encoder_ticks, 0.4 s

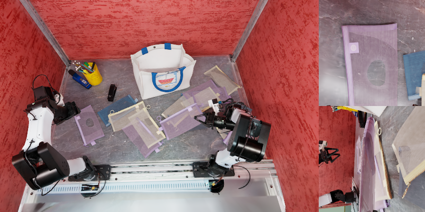R joints -24 88 37 -49 -74 -22, 238 -237 121, 34 89 -29, 7 -33 -94, 2. L joints 24 75 57 -53 9 -4, 269 397 142, 35 -1 -94, 43 -89 17, 75. Camera -115 -40 934, 47 -1 -88, -3 -100 -1
1777,3053,2464,1487,1202,1794,2,2323,2900,2699,1447,2151,1998,75

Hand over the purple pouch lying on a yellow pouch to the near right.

1556,3214,2471,1093,1357,1220,0,2333,2918,2688,1394,2117,2002,76
